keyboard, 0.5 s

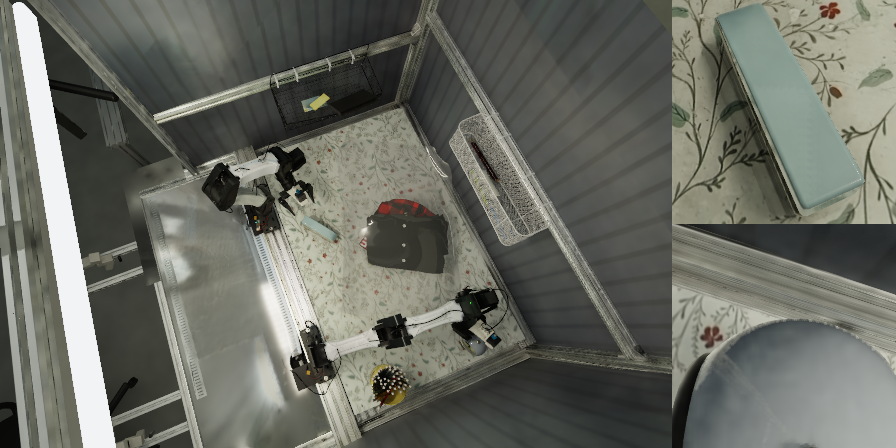R 475 1282 -25, 35 73 -58, -79 -11 -61, 50. L -136 1279 461, 44 64 -63, -82 0 -57, 89. Camera 1375, 0 96 29, 100 0 0

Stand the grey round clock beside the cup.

R> a1 f2 x42
